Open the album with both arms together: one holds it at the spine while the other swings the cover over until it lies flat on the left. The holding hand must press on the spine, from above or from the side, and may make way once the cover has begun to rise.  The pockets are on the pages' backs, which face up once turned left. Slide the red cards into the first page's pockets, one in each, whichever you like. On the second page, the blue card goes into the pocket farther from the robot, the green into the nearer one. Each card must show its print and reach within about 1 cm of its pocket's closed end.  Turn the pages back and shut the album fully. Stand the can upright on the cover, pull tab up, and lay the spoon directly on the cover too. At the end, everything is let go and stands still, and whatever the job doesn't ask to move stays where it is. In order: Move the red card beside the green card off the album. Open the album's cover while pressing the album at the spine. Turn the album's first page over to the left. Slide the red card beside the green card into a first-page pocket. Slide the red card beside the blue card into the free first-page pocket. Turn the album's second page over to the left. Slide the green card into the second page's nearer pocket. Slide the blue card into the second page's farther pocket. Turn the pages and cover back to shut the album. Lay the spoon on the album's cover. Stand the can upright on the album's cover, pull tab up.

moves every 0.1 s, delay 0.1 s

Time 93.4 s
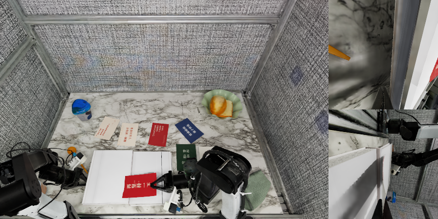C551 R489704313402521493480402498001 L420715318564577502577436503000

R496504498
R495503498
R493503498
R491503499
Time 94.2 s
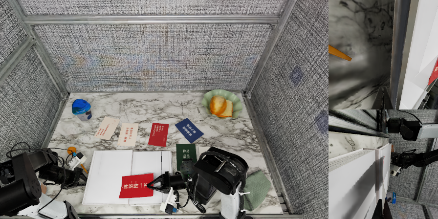C551 R486704313402521494479402499001 L419715318564577502577436503000

R490501499
R490500499 L501499499
R492500500 L502499498
R494499500 L503498498
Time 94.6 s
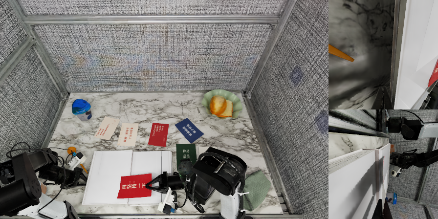C551 R484704313403522495478402499001 L419716318563578502578437502000

R495499500 L503497498
R495499500 L503497498
R495499500 L503498498
R495499500 L503498498
R495499500 L503498498
R495499500 L503498498
R495499500 L503498498
R495499500 L503498498
R495499500 L502498498
R495499500 L502498498
R495499500 L502498498
R495499500 L502498499
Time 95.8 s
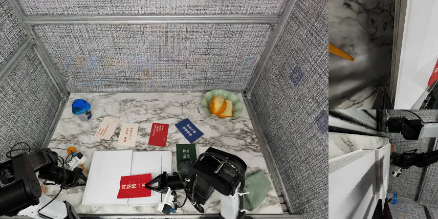C551 R484704313403522495478402499001 L419716318563578502578437502000

R495499500 L502498499
R495499500 L502498499
R495499500 L502499499
R495499500 L502499499
R495499500 L502499499
R495499500 L502499499
R495499500 L502499500
R495499500 L502499500
R495499500 L502499500
R498498500 L502499500
R501496500 L502499500
R506495500 L502499500
R510493500
R514494498
R515494498 L498502503
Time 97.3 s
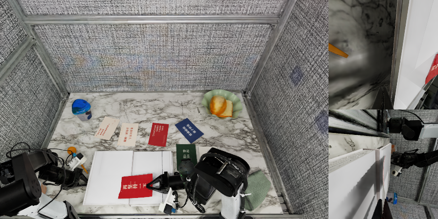C551 R486704313403523495477403499001 L420714317566575501575434504000

R512494498500498502500 L495505504502501504500
R511494498500497502500 L492507505503501506500
R510495498500497502500 L490508505503501507500
R510495497500497502500 L490508505503501507500
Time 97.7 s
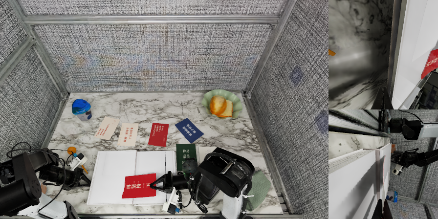C551 R489704313403523495477403499001 L422713317568573500573432506000

R507497496500498502500 L490508505503502507500
R505500496500498502500 L492506504502502506500
R503501497501498502500 L494504502502501504500
R502503497 L496502501
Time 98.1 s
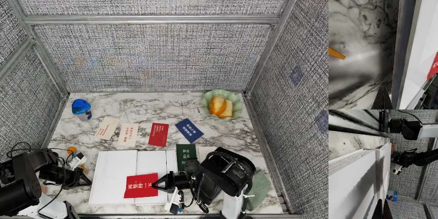C551 R491704313403522495478403499001 L420715318565576501576435504000

R502502497 L498501501
R502502497
R502502497
R502502496
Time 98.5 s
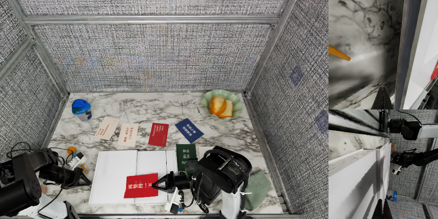C551 R491705313402521494479402499001 L420715318563577502577436503000

R502502497
R502502496
R501501497
R501501497
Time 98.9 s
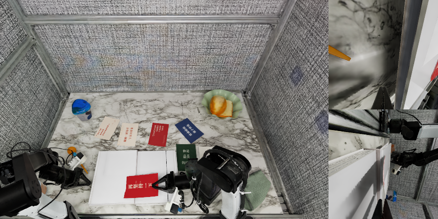C551 R491705313402521494479402499001 L420715318563577502577437503000

R501500498
R501501498
hold
hold
hold
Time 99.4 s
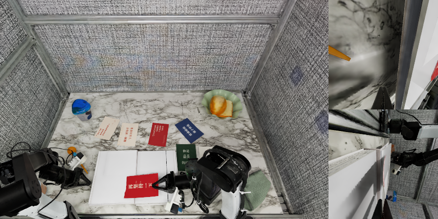C551 R491705313402521494479402498001 L420715318563577502577437502000

R497499499
R494499500500498500500
R490498500
R487498500
R484498499
R483498499
R486498501
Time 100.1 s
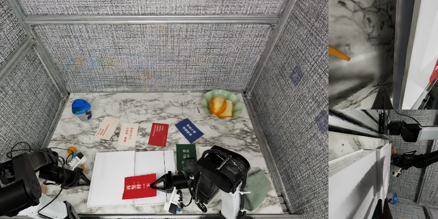C551 R488705313403521491479402498001 L420715318563577502577436502000

R487497502
R488497503
R487497503
R486497503
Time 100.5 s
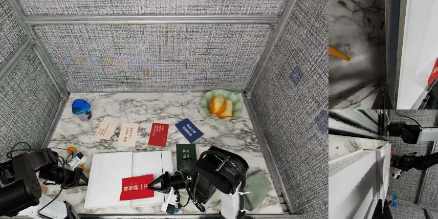C551 R486705312403522490478402498001 L420715318563577502577437502000

R485497504
R487497504
R489497504 L502499499
R490497504 L502498499
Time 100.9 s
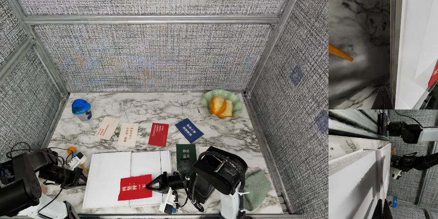C551 R484705312403522491478402498001 L419715318563578502578437502000

R491497504 L503498498
R491497504 L503498498
R491497504 L503498498
R491497504 L502498498
R491497504 L502498498
R491497504 L503498498
R491497504 L503498498
R491497504 L503498498
R491497504 L502498499
R491497504 L502498499
R492497504 L502498499
R494495502500501499514 L502499499
R497493500500501498512 L502499499
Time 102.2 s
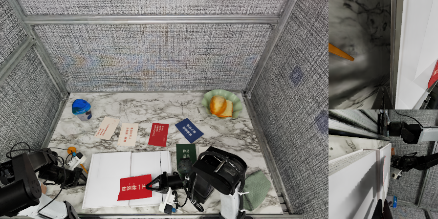C551 R484705312403523491477403499003 L419715318563577502577437503000

R495489501501502493523
R492481504503503490514 L495504503501501504500
R488481506505505486523 L493506504502502505500
R486483510505506484516 L492506504502502505500
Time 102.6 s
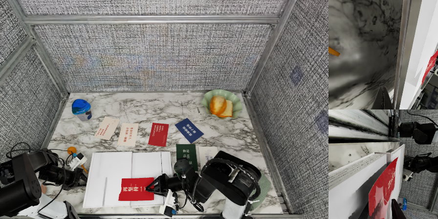C551 R485708310407537491463407501030 L422713317567574501574433505000

R488491511504508480522 L492506504502501505500
R490495512503509478514 L493506504502501505500
R491492512503509477516 L494505504502501505500
R496494512502510476509 L495504503501501503500
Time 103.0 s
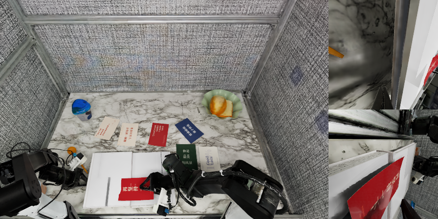C551 R482707311418556494444417499057 L421714317566575501575434504000

R502496512501511475505 L497502501
R508498513501512474500 L498501501
R509499512501511475500
R508498512501510477500
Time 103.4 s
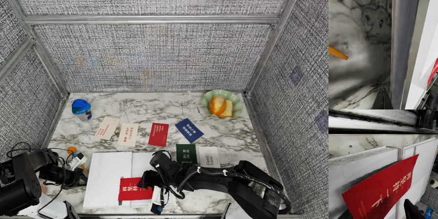C551 R483708313437577499423437503064 L420715318564577501577436503000

R506496510502508486500
R506493509502507494500
R503491507503505500500
R500490506502504502500
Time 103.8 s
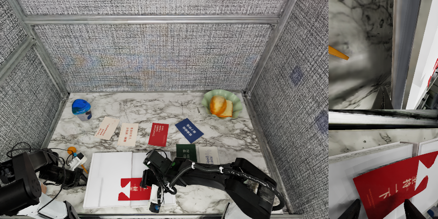C551 R485709314451587501413451506064 L420715318564577501577436503000

R498490505502504503500
R496490505502504503500
R496490505502504504500
R495490505502504504500
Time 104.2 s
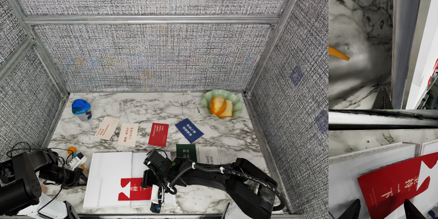C551 R486709314452588501412452505064 L420715318564577501577436503000

R495490505502504504500
R493490505502503505500
R491489505502502505500
R491490504502501505500
